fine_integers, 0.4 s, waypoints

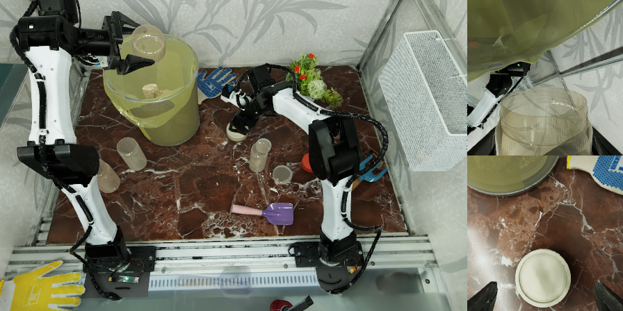R 440 -52 78, 24 48 -84, 88 -48 -3, 93. L 444 185 388, 36 -84 -41, 90 20 39, 78. Camera -127 -12 887, 46 -2 -89, -3 -100 1
44011,-5213,7773,-23701,-13979,-6724,9298,44402,18468,38769,14517,14104,-4617,7822

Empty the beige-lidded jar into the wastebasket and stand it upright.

44271,-5330,8280,-23863,-13825,-7020,9372,44494,18416,38631,14546,14076,-4638,3783
